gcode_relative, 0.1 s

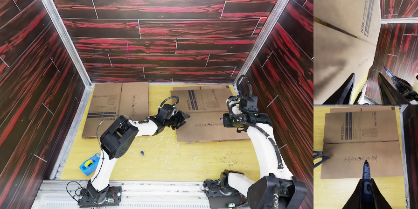R 280 -349 188, 53 -2 -85, -5 -100 0, 18. L 358 -162 92, 29 -86 -42, 17 -38 91, 51. Camera -120 35 874, 61 -3 -79, -6 -100 -1

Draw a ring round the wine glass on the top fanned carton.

T1 G91 G1 X-1.6 Y1.8 Z-7.7 A0.1 B0.5 C-0.2 S0.0
T2 G91 G1 X-0.7 Y0.4 Z-1.4 A0.1 B0.0 C0.0 S50.3
